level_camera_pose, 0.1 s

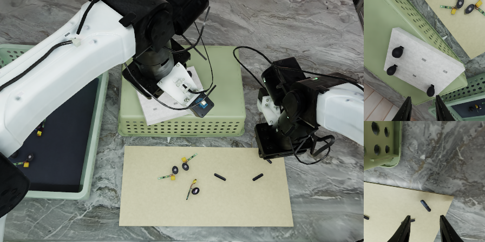R 231 669 257, 0 100 0, 98 0 19, 39. L -6 539 341, 11 97 21, -67 23 -70, 31. Camera 712, 5 90 44, 100 -6 0
R558667314500600500598500519039 L499635335511597521433523430031

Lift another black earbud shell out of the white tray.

R558670313500600499598500519039 L506633336517597520419525447032
